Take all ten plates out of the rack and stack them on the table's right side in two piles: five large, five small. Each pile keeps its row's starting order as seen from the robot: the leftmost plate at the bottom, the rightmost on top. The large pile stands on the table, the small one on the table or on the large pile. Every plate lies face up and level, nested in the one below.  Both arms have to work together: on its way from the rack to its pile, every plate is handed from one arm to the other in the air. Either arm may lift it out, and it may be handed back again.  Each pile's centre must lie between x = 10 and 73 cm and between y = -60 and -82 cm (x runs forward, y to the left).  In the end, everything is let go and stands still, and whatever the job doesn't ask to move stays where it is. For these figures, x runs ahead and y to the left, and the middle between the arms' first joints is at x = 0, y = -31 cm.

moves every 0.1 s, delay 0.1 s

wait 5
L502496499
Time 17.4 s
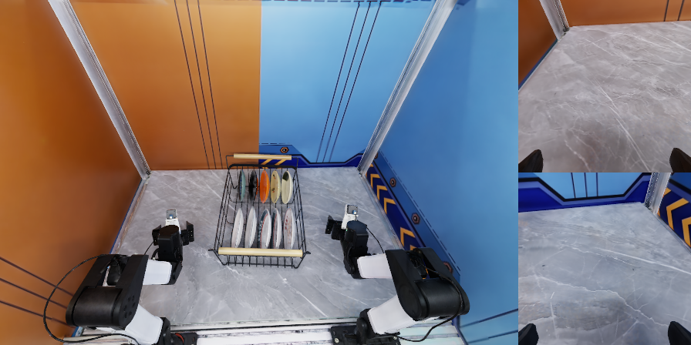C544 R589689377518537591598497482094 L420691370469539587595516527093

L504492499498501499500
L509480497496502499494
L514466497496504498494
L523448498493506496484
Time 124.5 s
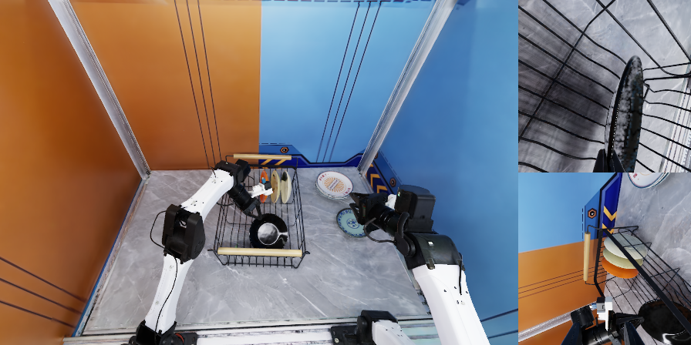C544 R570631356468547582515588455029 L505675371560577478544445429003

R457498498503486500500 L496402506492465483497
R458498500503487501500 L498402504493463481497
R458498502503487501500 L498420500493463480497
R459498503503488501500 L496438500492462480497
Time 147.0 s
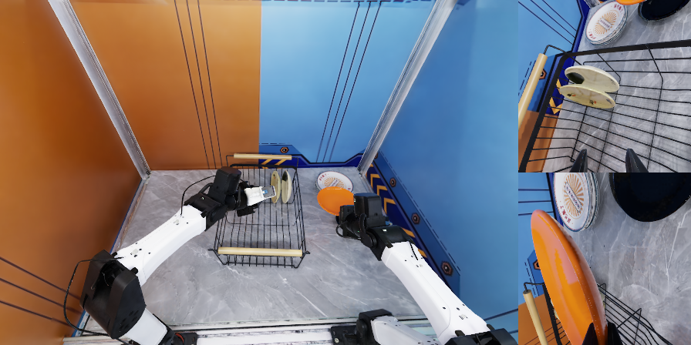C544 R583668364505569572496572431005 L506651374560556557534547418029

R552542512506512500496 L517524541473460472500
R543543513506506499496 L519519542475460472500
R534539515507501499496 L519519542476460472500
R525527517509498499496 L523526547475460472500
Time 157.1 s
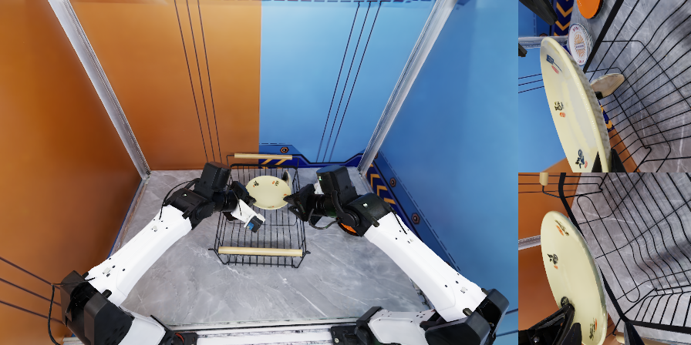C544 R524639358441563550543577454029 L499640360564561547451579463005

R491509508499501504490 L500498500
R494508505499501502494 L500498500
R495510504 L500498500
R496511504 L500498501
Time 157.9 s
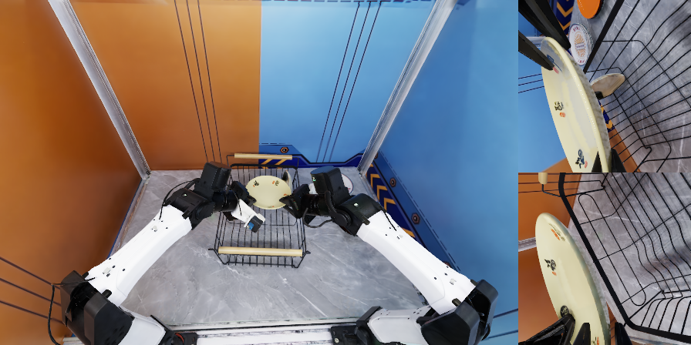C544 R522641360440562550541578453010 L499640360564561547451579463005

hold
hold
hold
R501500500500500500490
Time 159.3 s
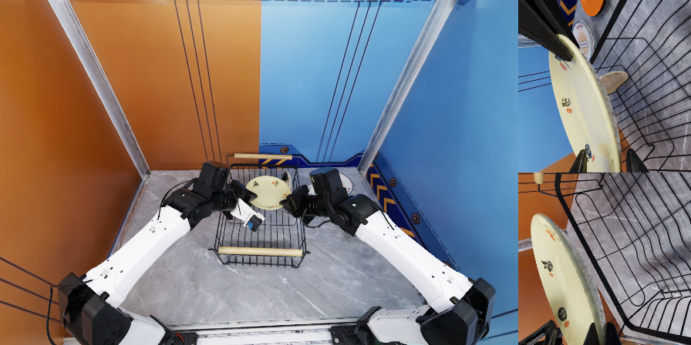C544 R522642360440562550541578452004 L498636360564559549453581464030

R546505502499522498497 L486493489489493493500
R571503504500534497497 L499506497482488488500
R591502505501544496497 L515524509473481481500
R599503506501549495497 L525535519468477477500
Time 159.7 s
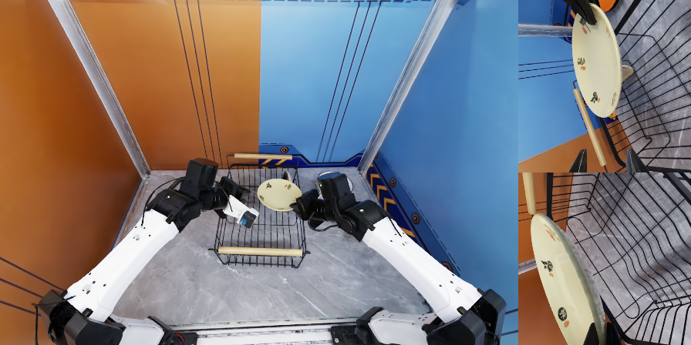C544 R537646361454565561530576442004 L495630359565555553467583455030

R598510506499549494497 L531545526465473474500
R597518506498547494497 L534548529464472473500
R590526504498541494497 L533543530465469472500
R585531503499536494497 L532538532467468471500
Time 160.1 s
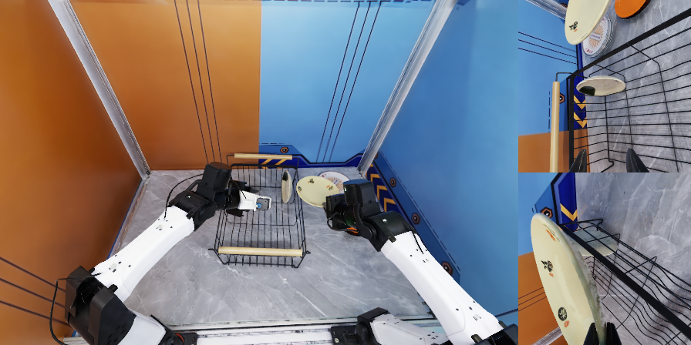C544 R566652364489569572505572431004 L504642368566554552502568427030

R574534505501528495497 L531537532468467471500
R566534509504522496497 L530539532467467471500
R557540512506514497497 L530540532467467471500
R550544515507508496497 L529539533467466471500
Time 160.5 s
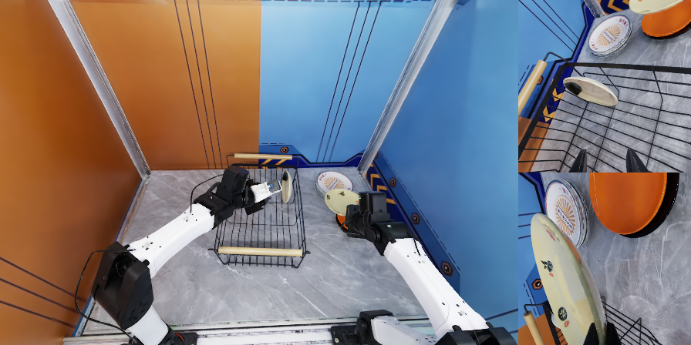C544 R589669363510573568488568428004 L513652377564551557541539418030

R541545517508502497497 L531535535469466471500
R534541519509498497497 L533530537471466470500
R528527521510497496497 L538531542473467471500
R523517522511496496497 L541537544473469472500
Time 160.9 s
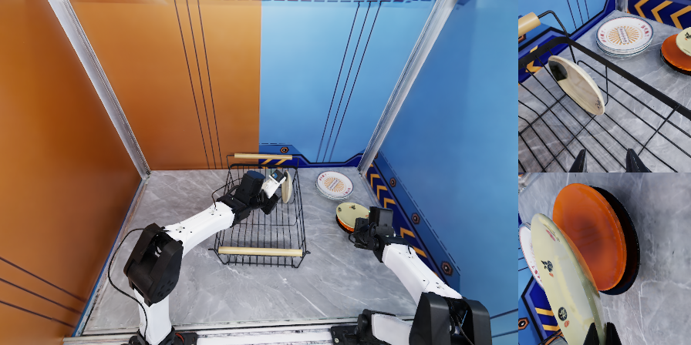C544 R601690364512575565483566427004 L524663387560551561571500430030

R517504521511496496497 L535536538478474478500
R513499517510497496497 L525533528482479483500
R508493513508498496497 L512522515488486490500
R505491510507499496497 L505510509494491495500
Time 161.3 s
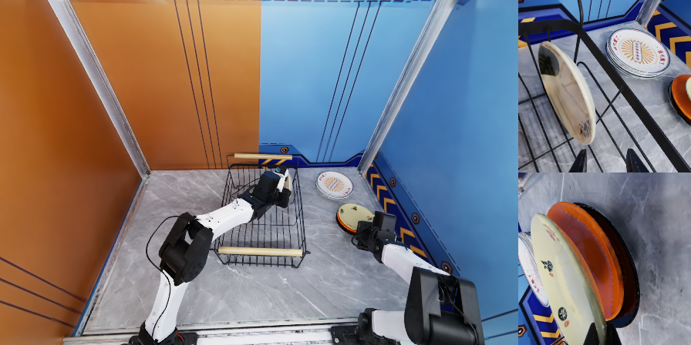C544 R604694367512571569486570430004 L533672397557552564582473449030

R504492507505499497497 L501506505497495498500
R504494505503500497497 L501508503498497500500
R504495504503500497497 L501511502
R504495503502500498497 L501512502
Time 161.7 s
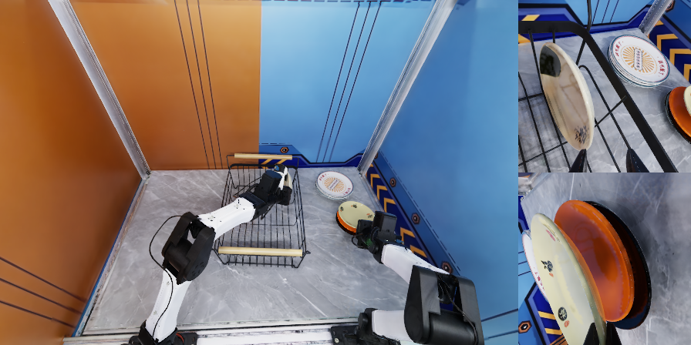C544 R604693368511570571487572432004 L533671398557551565582469452030

R504496503 L500512502
R503497502 L500511500
R502498502 L500507499
R501498502 L500503499
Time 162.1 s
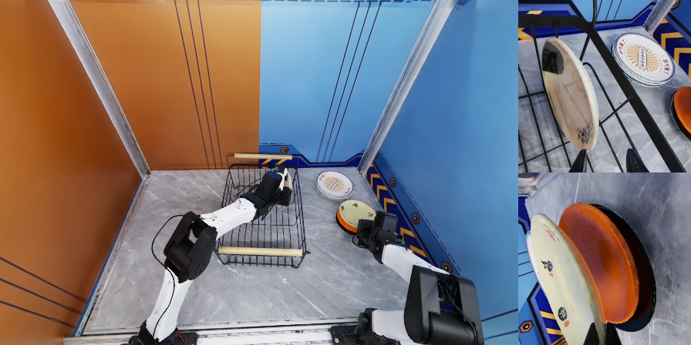C544 R605693369512569572488573433004 L533673398555552565583470453030

hold
hold
hold
R500498501
hold
R501498501
R500498501
hold
R500498501
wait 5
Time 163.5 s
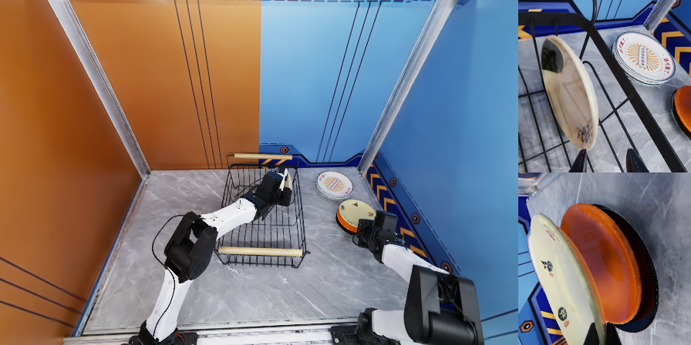C544 R605692369512568572488573433004 L533673398555552565583470453030

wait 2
R501504502 L502503504501501499500
R502508505 L503506507501502499500
R505515509 L507510514501504497500
R507519513 L512511520501505496500
R505516510 L515507522502504495500
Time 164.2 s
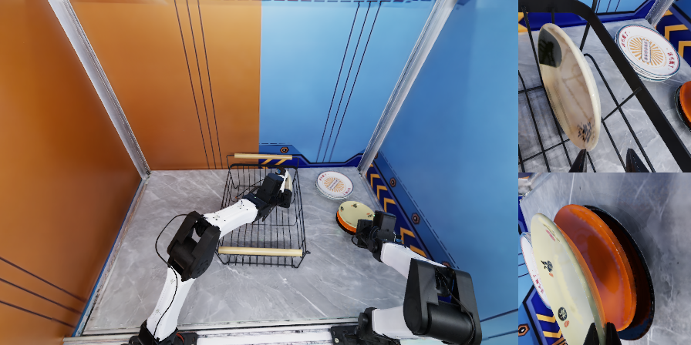C544 R606698370512571570487571431004 L535679400556554563582470452030

R503510506503500498497 L515502523503503495500
R500505502504500498497 L512497518503502496500
R498508496503500498497 L510494513503502496500
R496514491 L505493508502501497500
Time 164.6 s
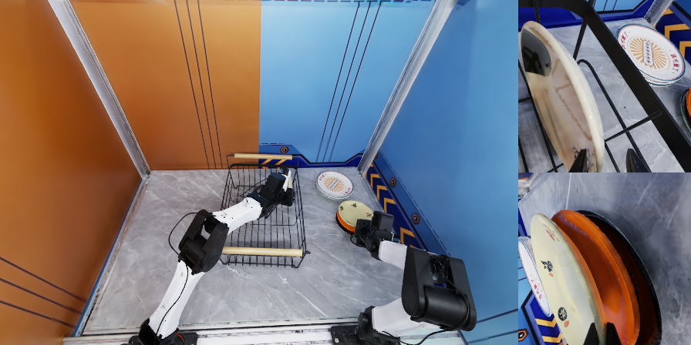C544 R607698373513567573488574434004 L539682405558552562581469450030

R496516488 L503494505501501497500
R496513491499500500508 L501494504501501498491
R497510493 L500495503501501498491
R498510494499500500514 L500495503501501497479
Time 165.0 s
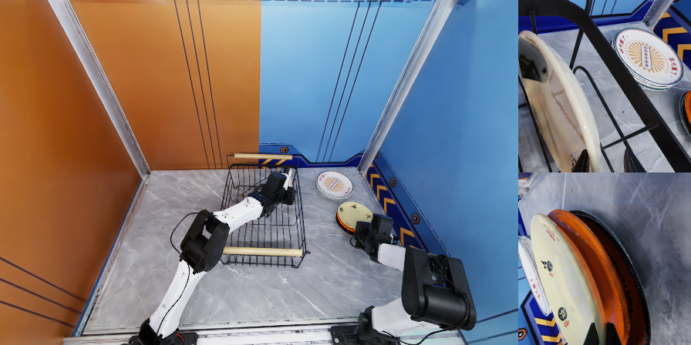C544 R607700372513567573488574434004 L540681406559551563581469450022

R497511493498500500509 L499495503501501497484
R497513492 L500495501500501496494
R497514492497500501500 L501495500500501496500
R496509488497500501500 L500490496500500495500
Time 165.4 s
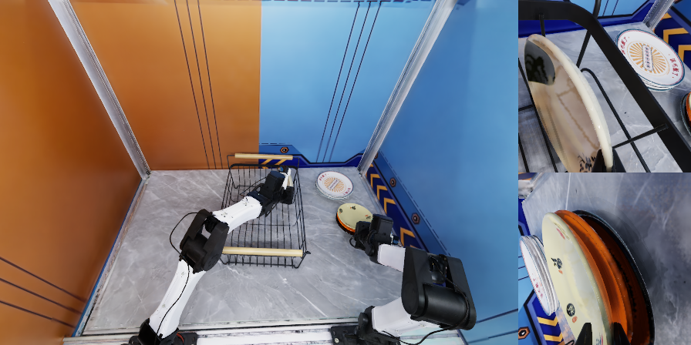C544 R607701371513567573488574434013 L539681407559551563581469450005

R496502486 L500485492500500496500
R494496478 L499471484500500495500
R493491471497500501500 L498456477500500495500
R486478472496497501500 L491440470502502498500
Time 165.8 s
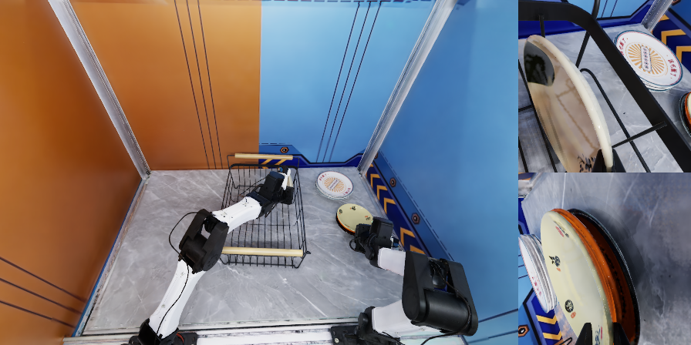C544 R605698368513565574488576436013 L538680405560550562580467449005

R479470475496494501500 L488427465506505501500
R467459479494489501504 L476418461515513509496
R458451483493485502500 L464413459523520515500
R454442487492482501506 L457417457529526521500
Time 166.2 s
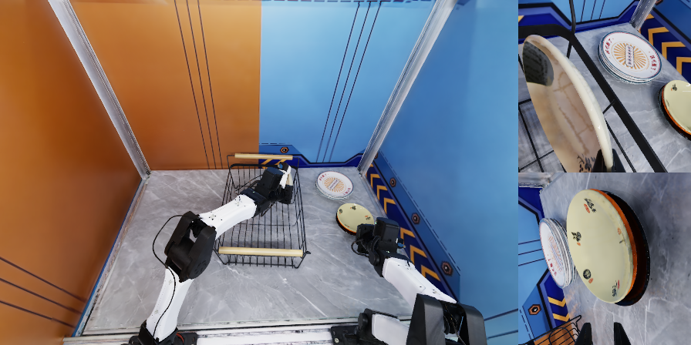C544 R598683364508562578494578438016 L534664394562552559577477440004

R454442485491482501500 L454422456531530525496
R453447481489482501505 L453437460532531527496
R454449479489482501500 L454451461531532530496
R454448478489482501500 L459468461531533531496
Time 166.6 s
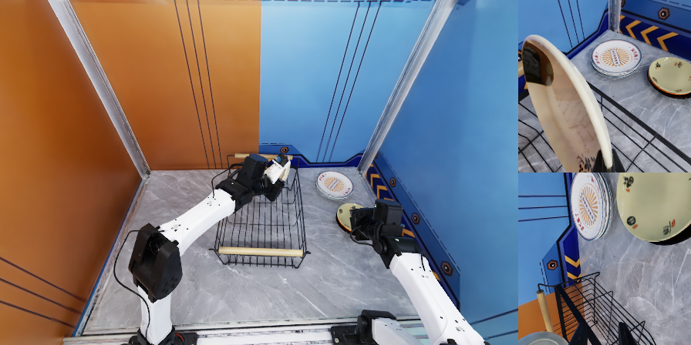C544 R583659364493561579507579439022 L521642383566550556558514420004

R456445479490482500500 L463479461530534532496
R456447480490482499506 L467487463530534531496
R456450480490482499506 L469493465531534530496
R451462479490480499505 L471497467531535530496
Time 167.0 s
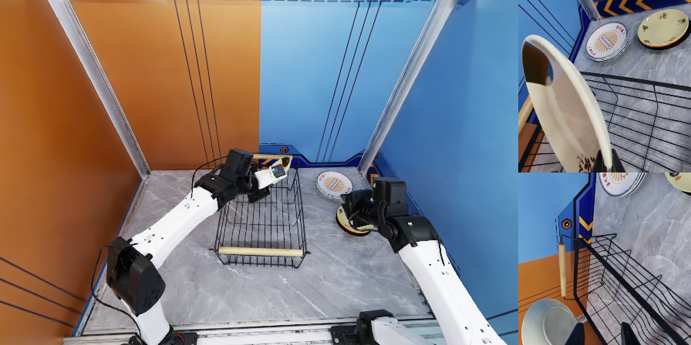C544 R568635362478561576518579442027 L512638374565558549521549415004

R448471478491479498500 L472499469531535529496
R440490478492475498500 L473498471531534528496
R434503479493473497500 L473499471530533528496
R437512481494474497500 L476497473527530524496
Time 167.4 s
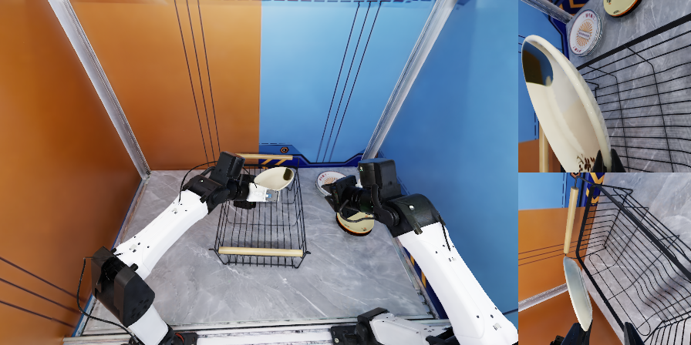C544 R547627358460564566534577446029 L505640367562565544476569432004

R442512485496475498500 L478496477524526521496
R460506489498482499500 L481497482519519515496
R473498493500487500500 L484497487514513511496
R486493496502492501500 L488496491509507507496
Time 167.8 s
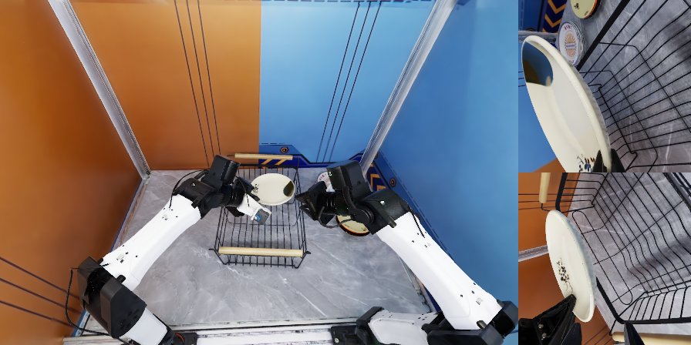C544 R532633354449568552547573450029 L502641362560568542450573454004

R493490497502495501500 L490494494506503503496
R497491497502497501500 L492493495503501501496
R498492497 L492493495
R499493497 L492492495
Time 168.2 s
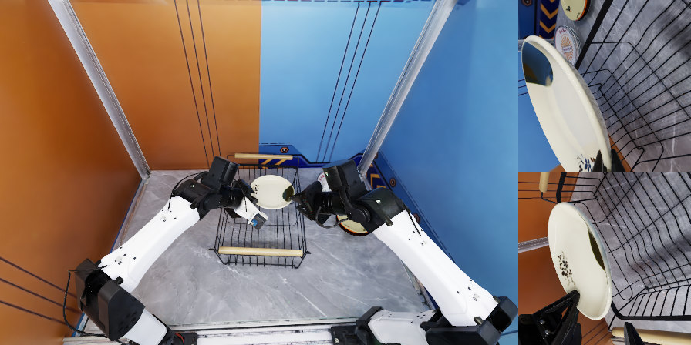C544 R530632354447567551548574453029 L501642361559569542445573459004

R499493497 L493492496
R499494497 L494493496
R500497497 L497496497
R501500497 L498500498
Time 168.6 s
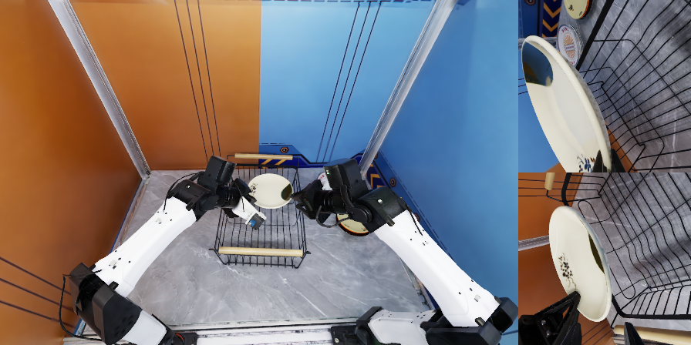C544 R529630354445566552548575455029 L499639360560567544446574460004

R501502497 L500503499
R501502498 L500503500
R501502498
R501501499
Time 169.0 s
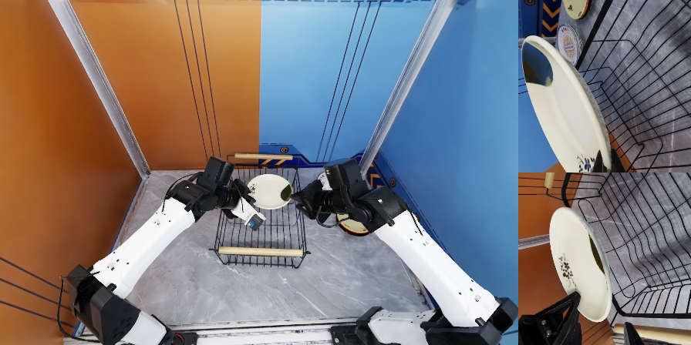C544 R530631354445566551548575454029 L499640360559568543446574459004

hold
hold
hold
hold
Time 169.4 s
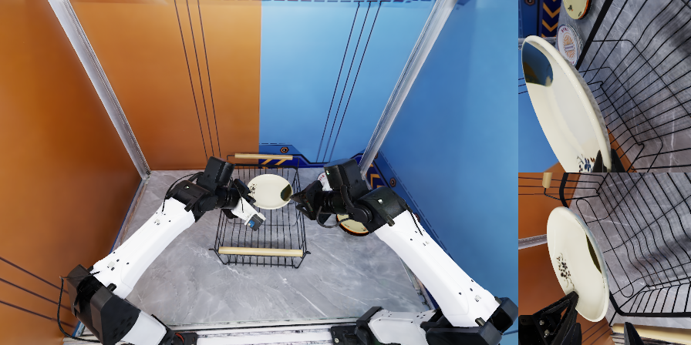C544 R530631354446567551548574454029 L499640360559568543446574459004

R495506505
R491514510
R484523516500501499500
R481533522
R482532522
R488526521500503499500
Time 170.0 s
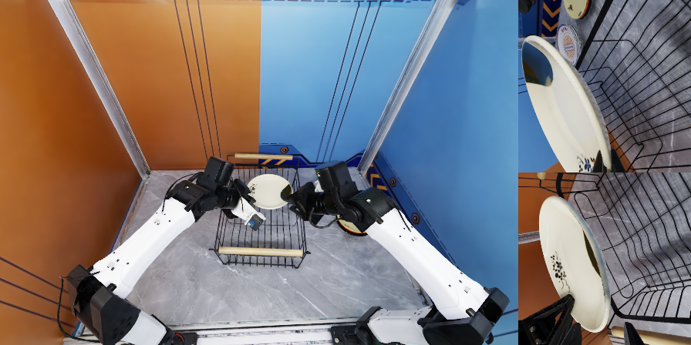C544 R524638356445568548551573454029 L499640360559568543446574459004

R494513516501504500490
R498508512502504500490
R500507508501504500494
R501508507500503500500
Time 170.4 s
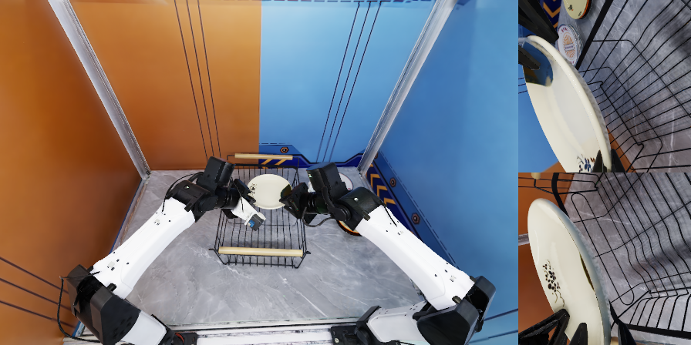C544 R522639359445567549550574455020 L499640360559568543446574459004

R501509506499503500500
R501510506499503500500
R501509505499503499490
R501507504499502499490
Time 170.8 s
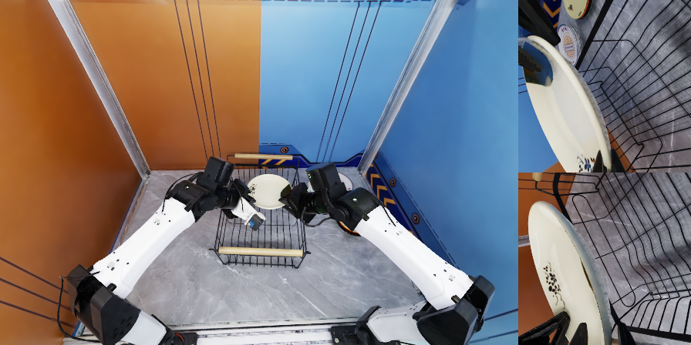C544 R522640359445568550550574454016 L499640360559568543446574459004

R501503503500502500494
hold
hold
hold
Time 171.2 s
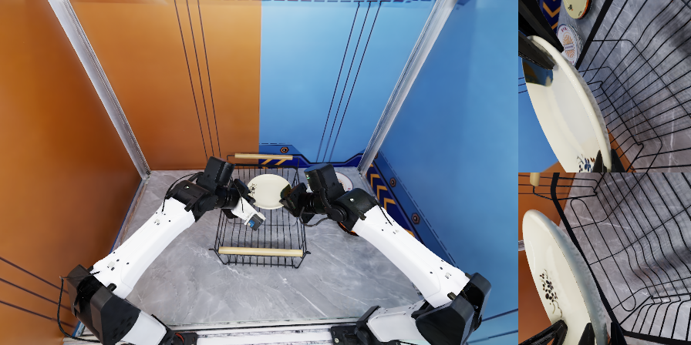C544 R522641360446567551549574454010 L499640360559568543446573459004

R502500498500500499490
R501500498500500499490
R502501498499500499494
R502501498499500499494
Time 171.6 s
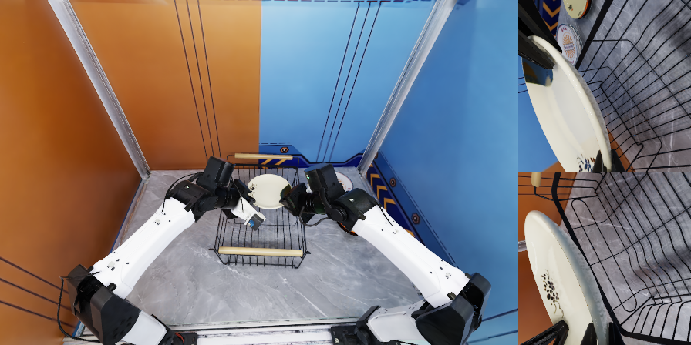C544 R522641361446567551549574454007 L499640360559568543446573459004

R502501498499500499494
R502501498 L500499500501500500526
R502501498 L500499500501500500526
R501500498 L496495497501500500519
R499496500 L492492493
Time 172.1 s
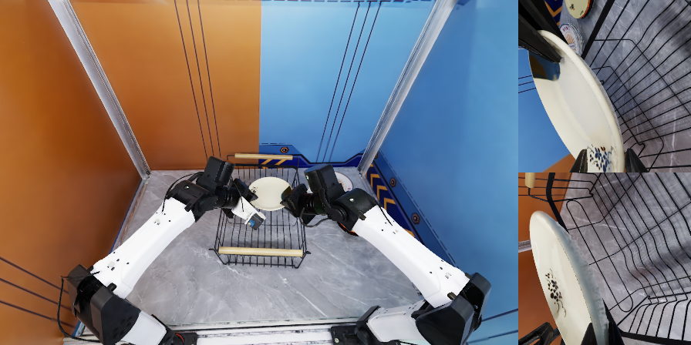C544 R523643360448570549550572452006 L499639361560567544447574459029

R507495502502503502494 L483484487
R516497503502508502494 L474475480
R541501504502520502494 L466469472500501501515
R564501506502532502494 L462468465500502501515
